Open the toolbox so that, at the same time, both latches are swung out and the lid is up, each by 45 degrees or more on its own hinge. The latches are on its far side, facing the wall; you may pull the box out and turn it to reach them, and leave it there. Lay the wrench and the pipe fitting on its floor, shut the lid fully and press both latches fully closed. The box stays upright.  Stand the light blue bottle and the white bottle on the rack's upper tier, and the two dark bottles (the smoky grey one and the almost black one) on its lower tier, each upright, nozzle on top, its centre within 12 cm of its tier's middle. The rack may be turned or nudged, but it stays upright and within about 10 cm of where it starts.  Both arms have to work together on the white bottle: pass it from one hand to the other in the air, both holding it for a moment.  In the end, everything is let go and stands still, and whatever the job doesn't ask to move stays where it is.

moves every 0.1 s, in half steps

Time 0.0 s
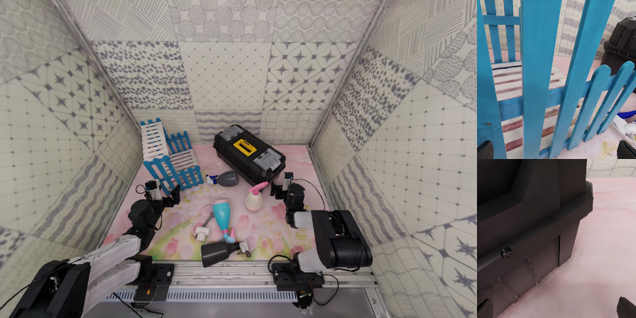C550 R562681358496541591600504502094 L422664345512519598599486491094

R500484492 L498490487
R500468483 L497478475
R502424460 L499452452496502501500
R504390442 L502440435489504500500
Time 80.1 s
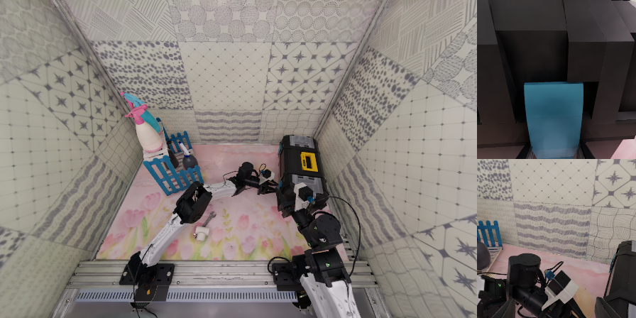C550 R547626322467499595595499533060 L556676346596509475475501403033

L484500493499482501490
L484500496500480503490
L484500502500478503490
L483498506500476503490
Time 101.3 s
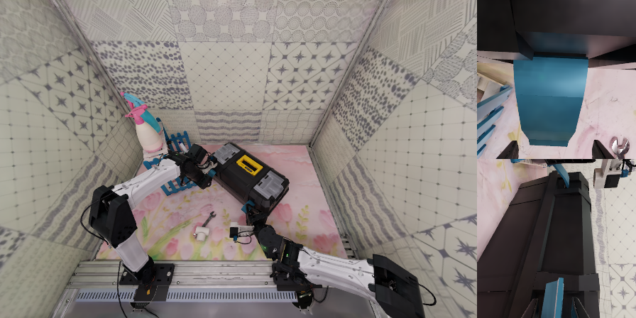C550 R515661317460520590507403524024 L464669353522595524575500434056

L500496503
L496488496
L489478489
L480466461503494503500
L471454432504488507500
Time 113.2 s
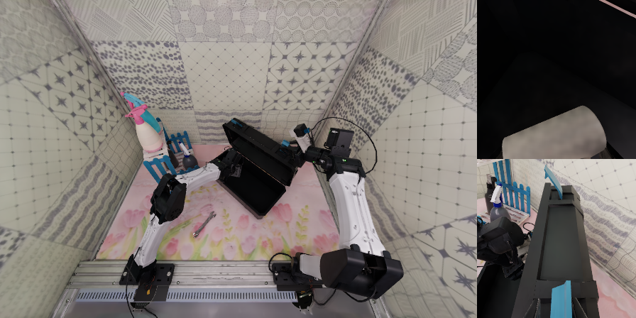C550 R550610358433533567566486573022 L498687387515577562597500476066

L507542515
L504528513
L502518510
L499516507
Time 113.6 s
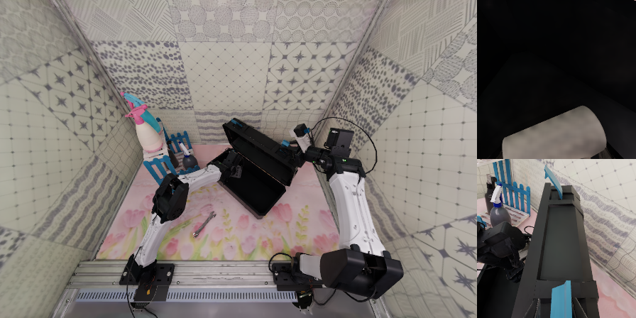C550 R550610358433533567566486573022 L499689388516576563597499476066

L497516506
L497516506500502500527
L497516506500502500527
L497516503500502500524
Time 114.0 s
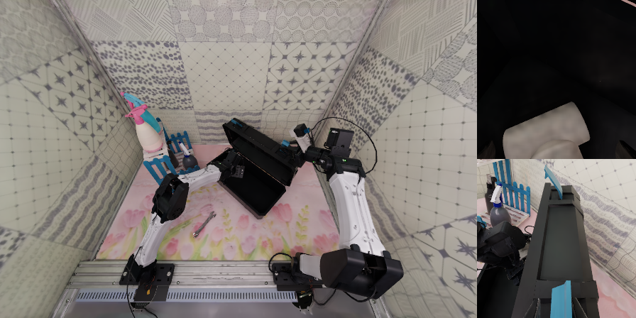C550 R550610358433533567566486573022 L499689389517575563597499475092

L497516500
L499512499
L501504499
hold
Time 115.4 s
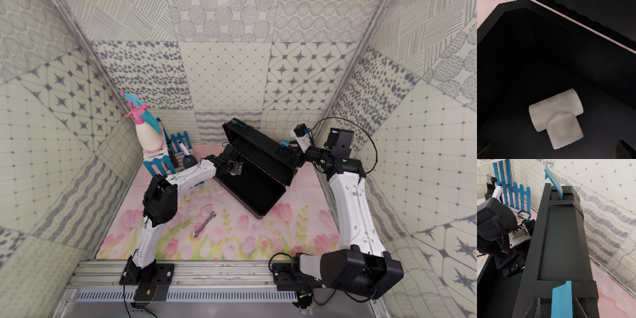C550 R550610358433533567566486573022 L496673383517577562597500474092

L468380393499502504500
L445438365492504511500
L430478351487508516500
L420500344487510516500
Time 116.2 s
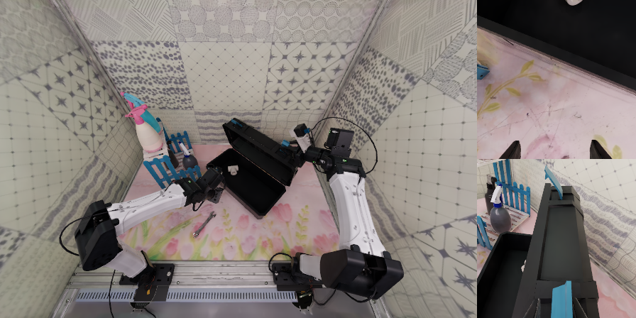C550 R550610358433533567566486573022 L475671337514586549592507462052

L438504364503522494500
L440512366503524489500
L442518368503526486500
L451522385503526486500
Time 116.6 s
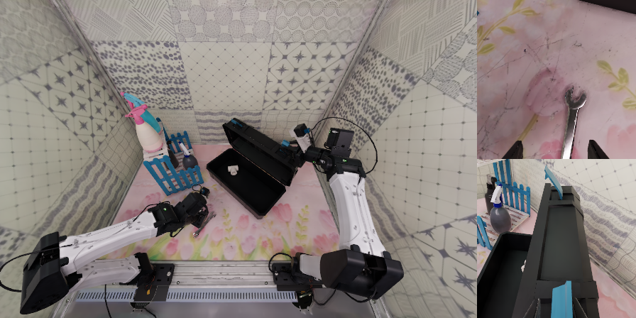C550 R550610358433533567566486573022 L462676315522586547587504451049

L461522397503526486500
L475514428501520487500
L485508449501514490500
L495500473501508493500
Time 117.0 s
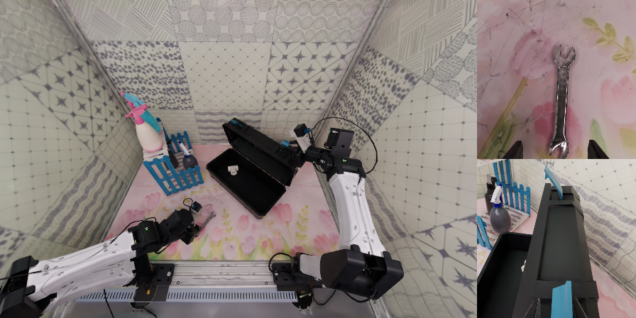C550 R550610358433533567566486573022 L457680304531584545582500443049

L500498483500506497500
L500496492
L501492493
L501492493
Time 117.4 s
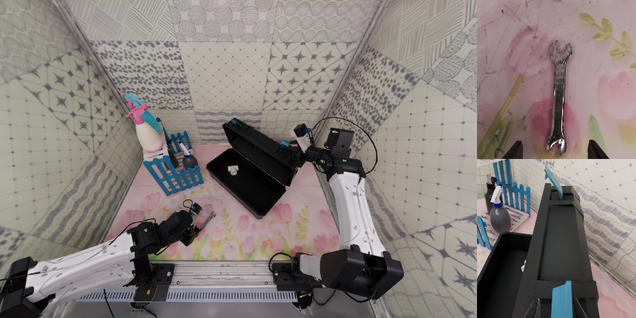C550 R550610358433533567566486573022 L458680303532584544581500442049

L500492494
L500494494
L499496496
L496500496
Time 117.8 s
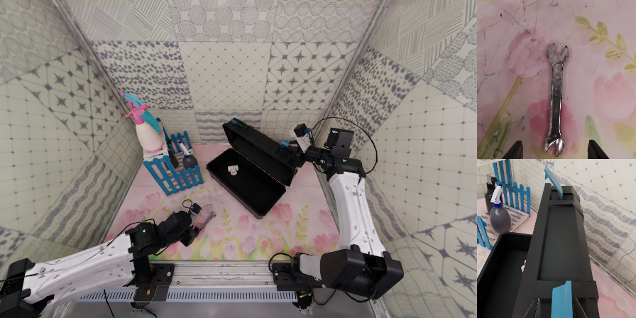C550 R550610358433533567566486573022 L458679302533583544581499441049

L497500497
hold
hold
hold
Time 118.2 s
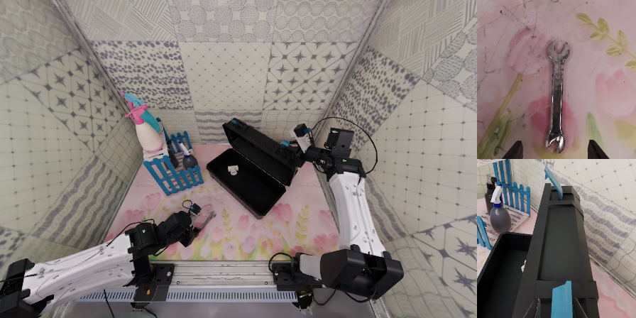C550 R550610358433533567566486573022 L457679302533584544581499441049

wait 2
L506508506
L509518511
L519542524501502499500
L529566536
L536576546503504497500
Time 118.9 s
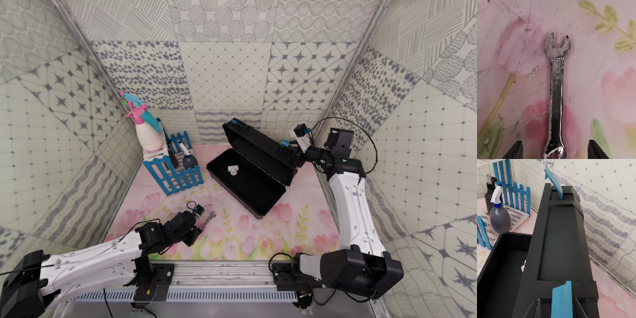C550 R550610358433533567566486573022 L459688303530586541580501440049

L543568553506506491500
L544544552510504487500
L540528545511504486500
L534514536511502486500
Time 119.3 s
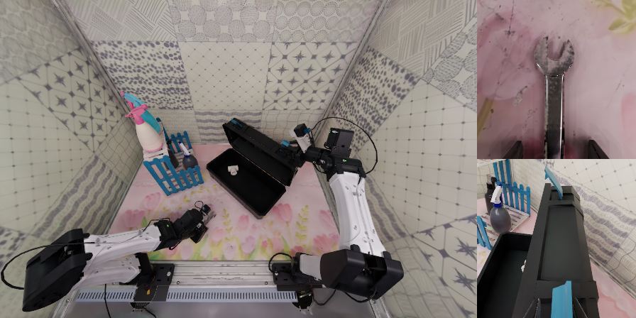C550 R550610358433533567566486573022 L463697309532586541578501438049

L524512529508500489500
L510514518504500493500
L502514510
L494514503
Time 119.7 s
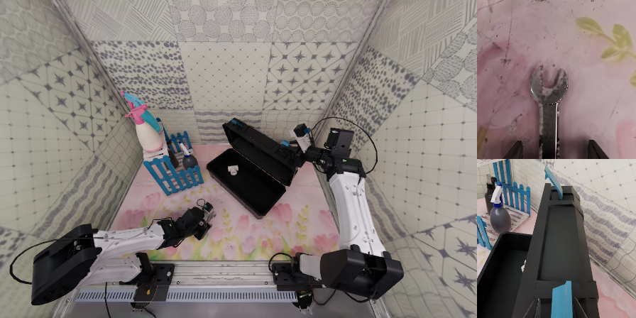C550 R550610358433533567566486573022 L466697312536583544578499437049

L492514500
L492514500497498503460
L492514500497498503460
L491514497497498503471
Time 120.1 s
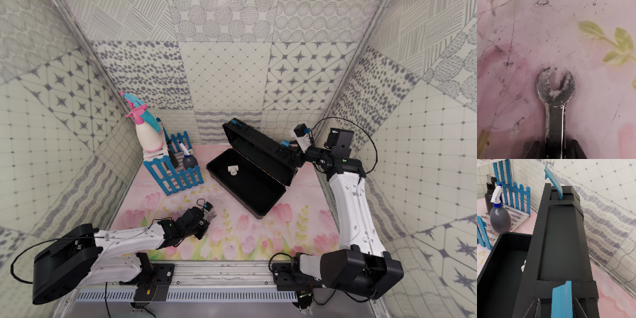C550 R550610358433533567566486573022 L466697312536582544578499438023

L491514494497498503478
L491514494497498503478
L491514494496498504478
L490514493496498504490
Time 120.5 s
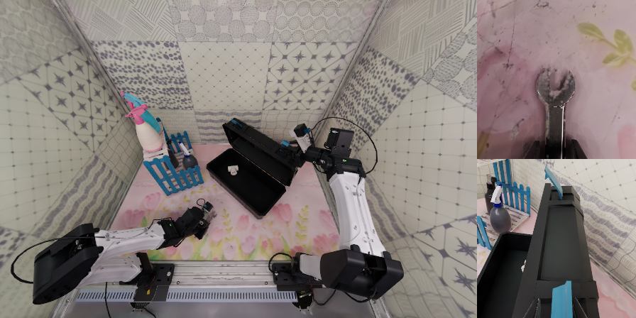C550 R550610358433533567566486573022 L467697313536582545578499438023

L490514493496498504490
L490514493496498504490
L490514493496498504490
L490514493496498504490
L489514492496498504490
L489508492496498504490
L489502492494498506490
L487484493494498506490
L487466493494498506490
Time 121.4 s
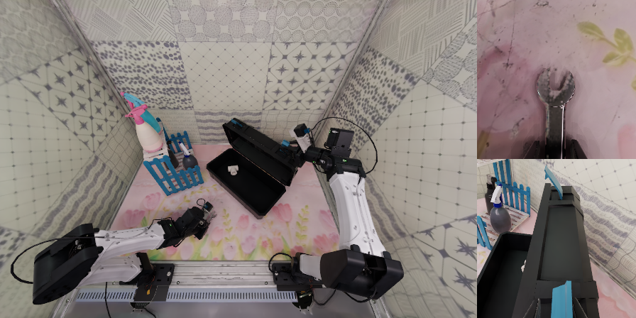C550 R550610358433533567566486573022 L466697312536583544578499438023

L490426493
L496390499
L521366515501506499490
L534368522500514503490
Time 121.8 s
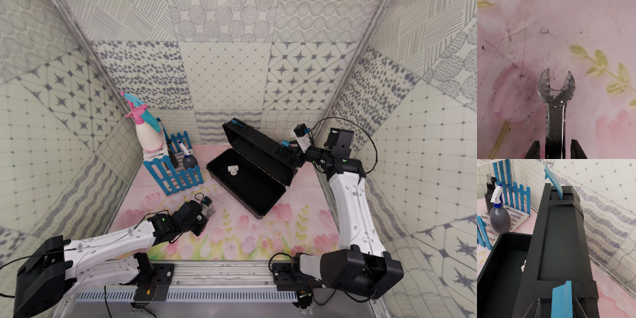C550 R550610358433533567566486573022 L468681313537582543577499436023

L565386536494530509490
L588402550492544514490
L611418561492556514490
L621424562494564511490
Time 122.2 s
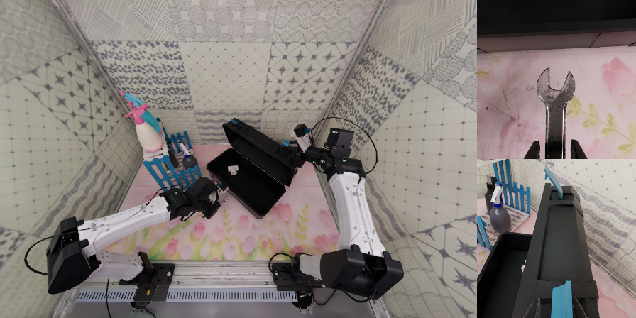C550 R550610358433533567566486573022 L484666324540586533563500423023

L625438564496570507490
L627450565496572504490
L625474564497572500490
L624490562499572499490
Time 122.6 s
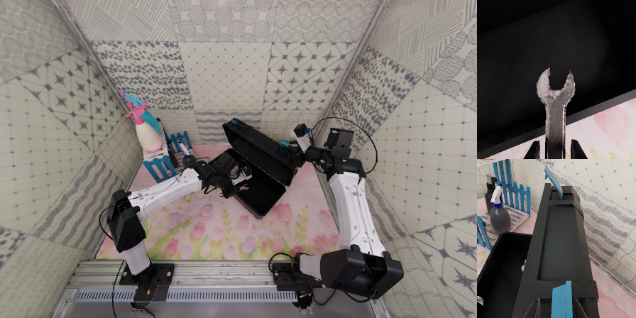C550 R550610358433533567566486573022 L507661339547587518535500406023

L609502548500566494490
L597504541501562490490
L564500520500548492490
L544492509500536492490
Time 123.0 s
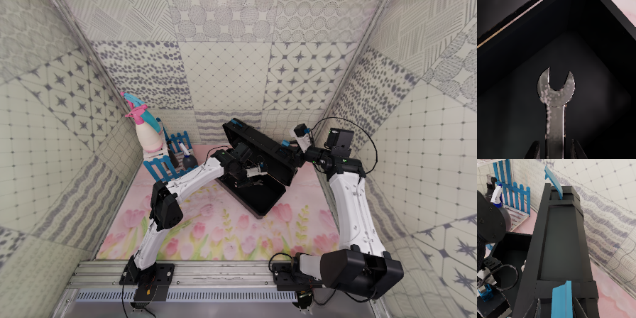C550 R550610358433533567566486573022 L522665348552585505509501400023

L520486494498522493490
L508482489497514494490
L501482490499508496490
L503480494499504496490
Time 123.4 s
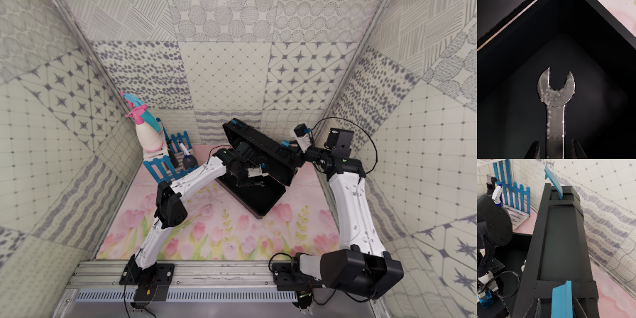C550 R550610358433533567566486573022 L524665347553585501502500400023

L503480497
L504480499
L504484499
L503492500
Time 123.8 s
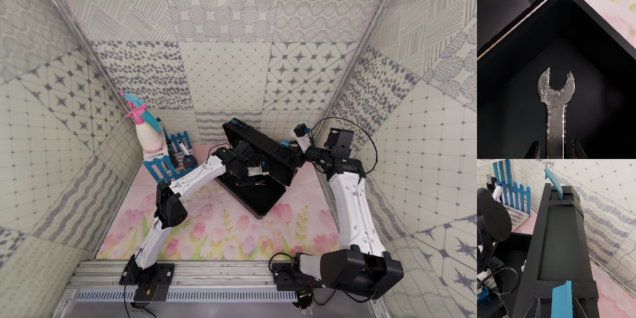C550 R550610358433533567566486573022 L524663347555584501502500400023

hold
hold
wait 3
L496502507
L490504513
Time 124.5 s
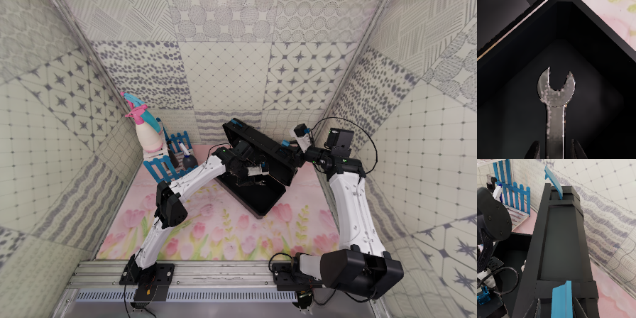C550 R550610358433533567566486573022 L524663347555584500501499400023

L490518521
L495532526
L516556518500502500490
L536574512
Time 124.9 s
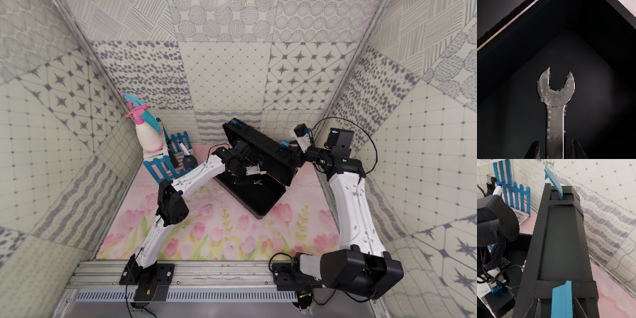C550 R550610358433533567566486573022 L523668351554584500502498400023

L550584506
L550592504
L548596497
L548596494
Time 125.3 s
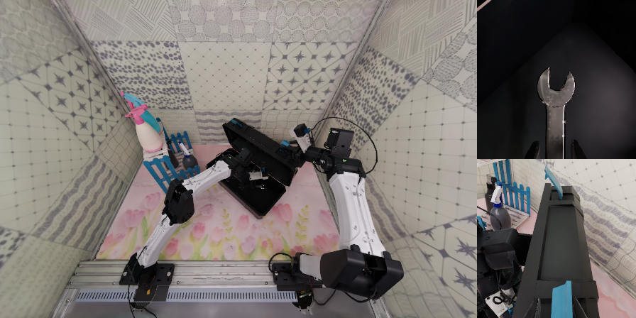C550 R550610358433533567566486573022 L527683352553585499501498400023

L538580495
L531566500504500496490
L524546501504498496490
L521536501504498496490
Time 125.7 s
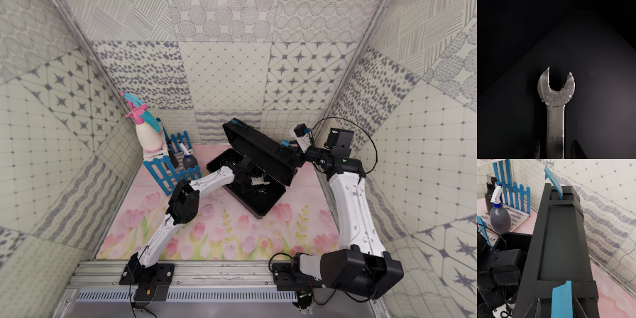C550 R550610358433533567566486573022 L530692353554584499500498400023

L517524497
L514518494
L511514491
L508514489
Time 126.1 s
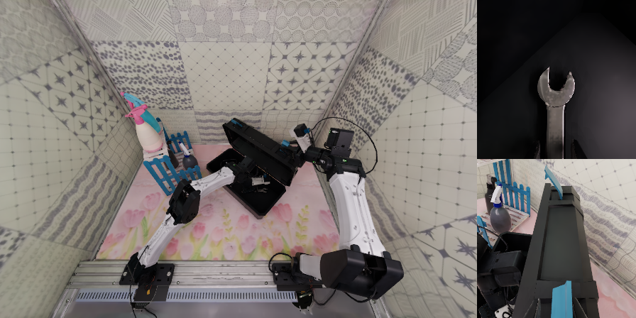C550 R550610358433533567566486573022 L531693353555583500501500400023

L508514489501498501514
L507514487500498503514
L507508490501500501512
L504502499
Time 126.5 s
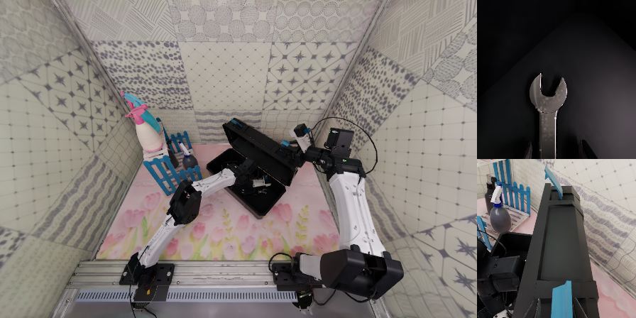C550 R550610358433533567566486573022 L533695351555583499500499400036

hold
L494502503
L494502503
L496500501
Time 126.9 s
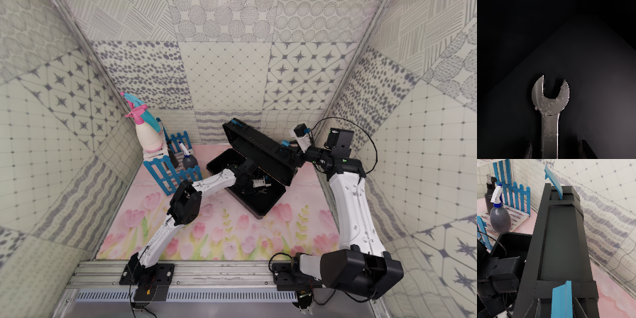C550 R550610358433533567566486573022 L533695352556583500500500400036

L494490500
L492480500
L486450500
L479418499
L469382498
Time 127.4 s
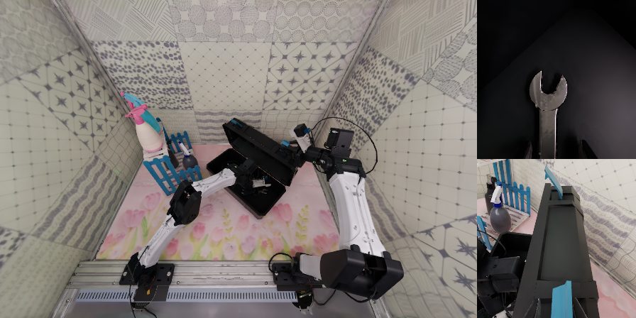C550 R550610358433533567566486573022 L531694351553585499501498400036

L465348499
L446322503503500494500
L429314504504498493500
L394344503498488493464
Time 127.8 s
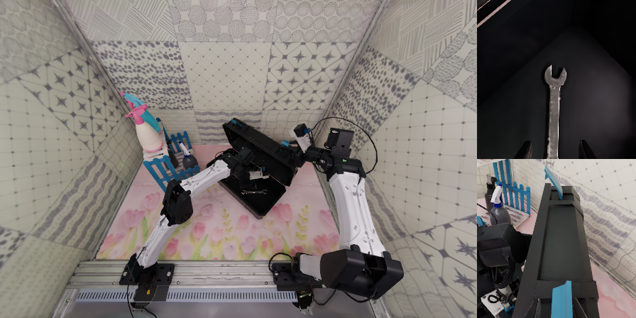C550 R550610358433533567566486573022 L526677352553585500502499400036

L371376497493480493464
L346414492489468489486
L340432498488456483500
L340440501498448476500
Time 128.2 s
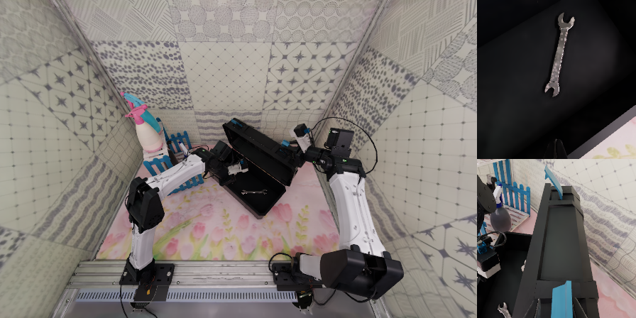C550 R550610358433533567566486573022 L497666350552585504522491403000

L350432510510444467500
L356428513526440461500
L357424517536438457500
L372426520543442458500
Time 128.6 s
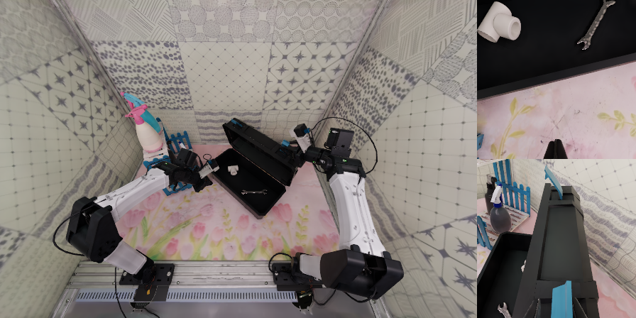C550 R550610358433533567566486573022 L469663347556578527553492415000

L384428527548446463500
L421434529542460471500
L448442528535472478500
L478448529528484486500
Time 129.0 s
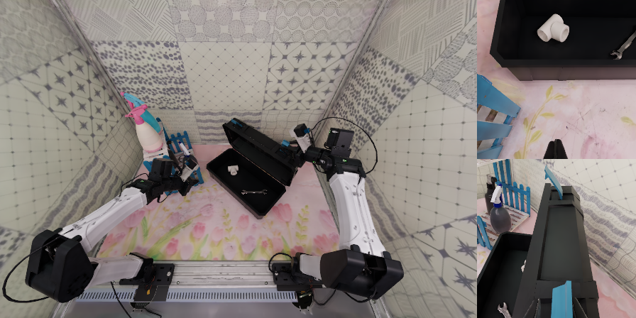C550 R550610358433533567566486573022 L456659348556566550569497428000

L490458521521492490500
L497464517515496493500
L496468513513496496500
L496468510513498496500
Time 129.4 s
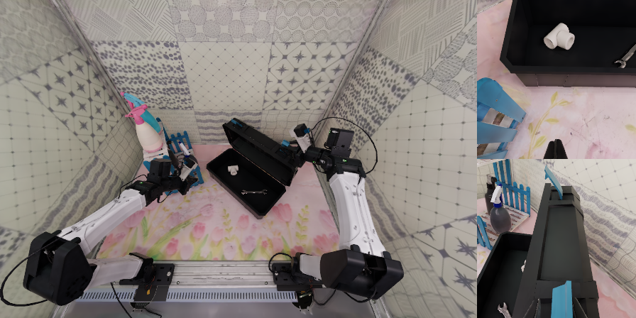C550 R550610358433533567566486573022 L455657349556563553570498429000

L496470510511498497500
L496474507508498497500
L499484504507500498500
L500490503
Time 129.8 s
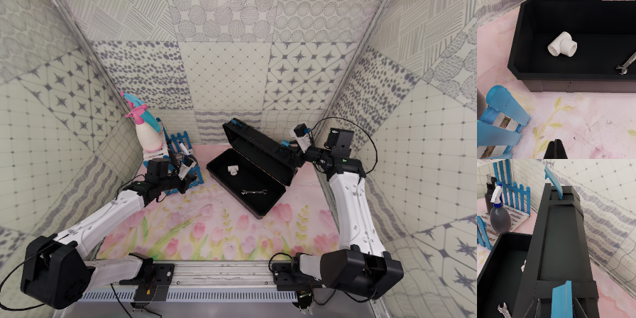C550 R550610358433533567566486573022 L455654350556560556571500430000

L500496503
hold
hold
hold
hold
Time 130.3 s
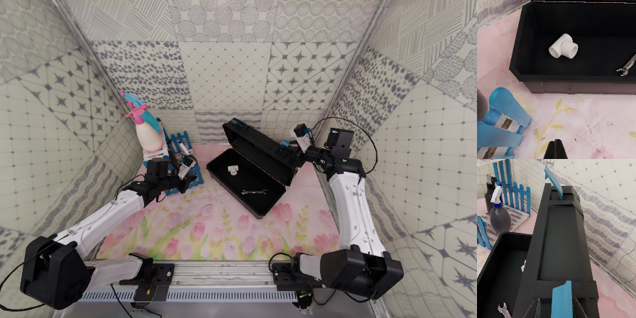C550 R550610358433533567566486573022 L455654351556560557571500430000

R500500500500500500479
R500500500500500500479
R500502500500500500490
R500500500500500500490
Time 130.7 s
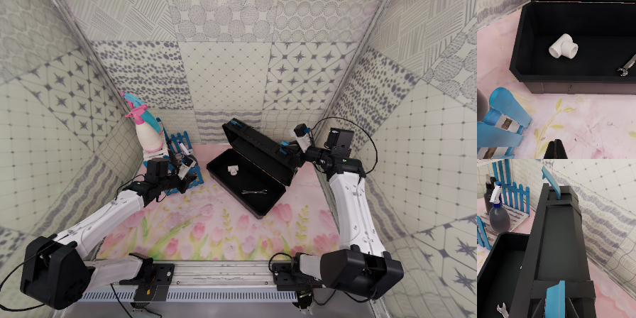C550 R550610358434533567567485573012 L455654351556560557571500430000

R500500500500500500490
R493502493503500497490
R486504486507500493490
R471510466517502486490
R456514448524500478490
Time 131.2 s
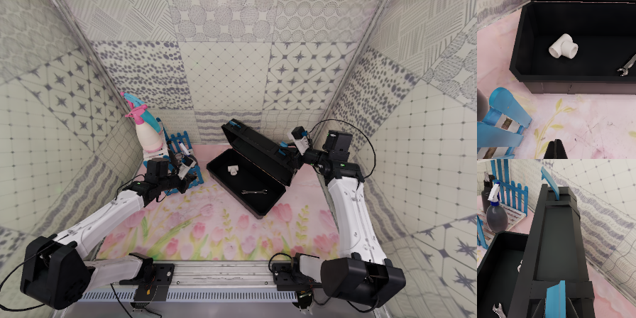C550 R547611355436532570566478572012 L455654351556560557571500430000

R447524437529500473490
R447528437531502471490
R448536441532502470490
R453540445531504469490
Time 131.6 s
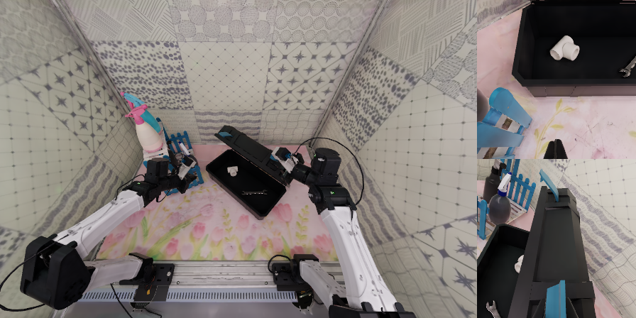C550 R537615343439529573560456567012 L455654351556560557571500430000

R457546452532506470490
R460550455532508470490
R464554459534508468490
R467556465534510468490
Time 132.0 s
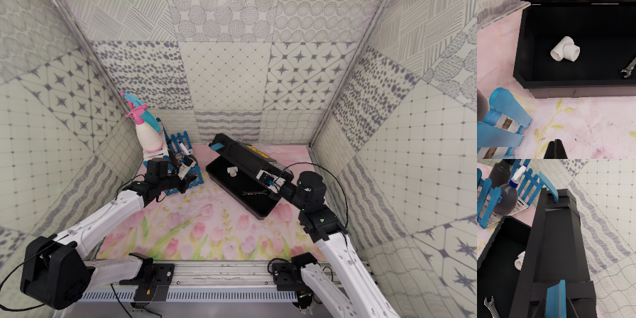C550 R528624333442525577551438559011 L455654351556560557571500430000

R471560469534510468490
R471562472535512467490
R474564475536512468490
R477562475536512471490
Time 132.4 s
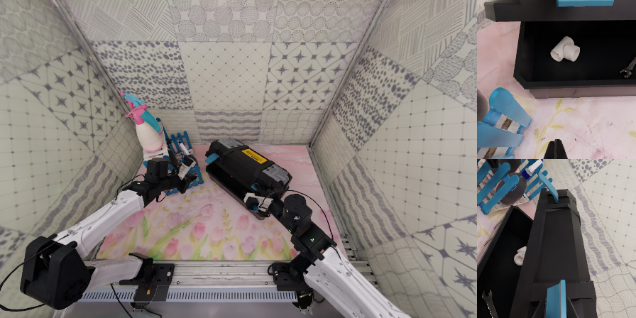C550 R521635325445520581539421546011 L455654351557560557571500429000

R480562480535512473490
R481562482534512471490
R486556486529512473514
R489552489525512474508
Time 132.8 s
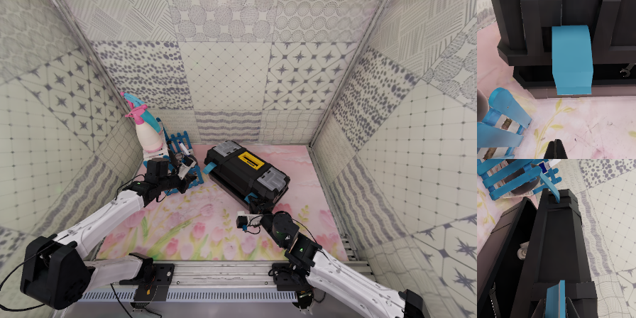C550 R515649319446519582524410536017 L455654351557560557571500429000

R493540493520514477506
R499504501524518487500
R502478510527520495505
R500470511525518500505
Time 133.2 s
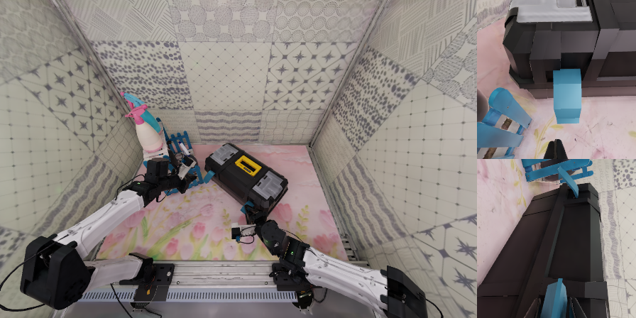C550 R513661316451526583506406533022 L455654351557560557571500429000

R500478511523518497500
R502498507518516490500
R503512506515518484513
R506516506515518481513
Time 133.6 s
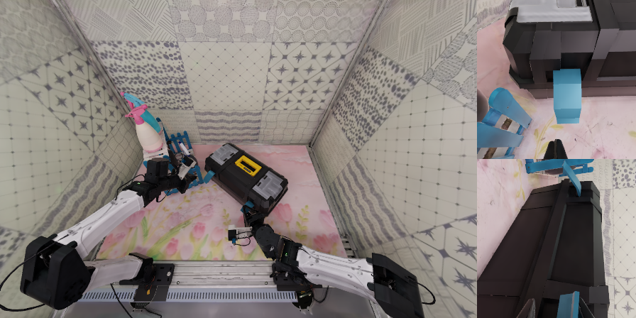C550 R512663316457525587499404527033 L455654351557560557571500429000

R507516504514518483506
R510518504511516483500
R511514503507512487518
R511512503503508491518
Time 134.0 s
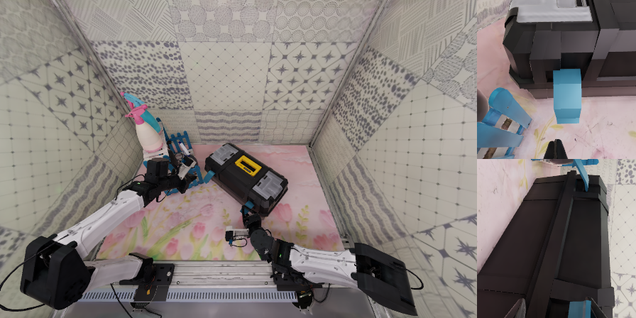C550 R511666316463524589492403523049 L455654351557560557571500429000

R511504503503506497510
R507494504503506500500
R506494503504506501500
R506494503504506501500
